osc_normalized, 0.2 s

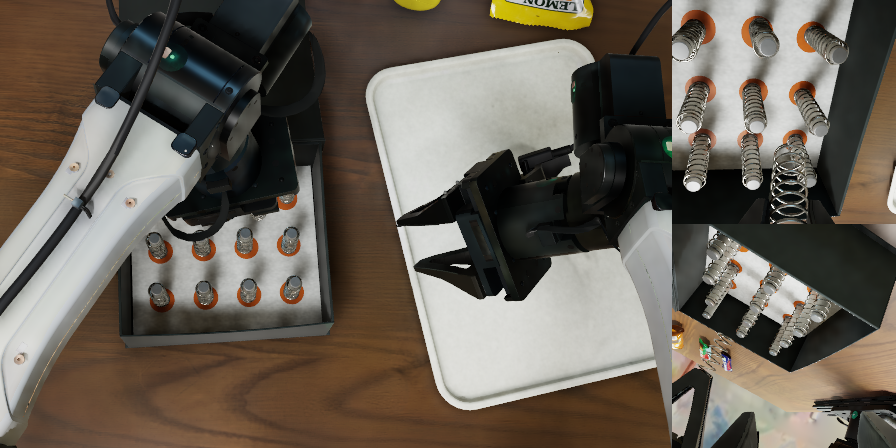R 317 -142 185, 1 68 -74, -82 -42 -40, 38. L 355 0 166, -2 -20 -98, 18 -96 20, 14. Camera 158 1 872, 24 -10 -96, 0 -99 11

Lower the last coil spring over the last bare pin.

[-0.092, -0.088, 0.022, -0.304, -0.346, 0.265, 0.03, 0.091, 0.214, -0.040, 0.145, 0.019, -0.040, 1.00]
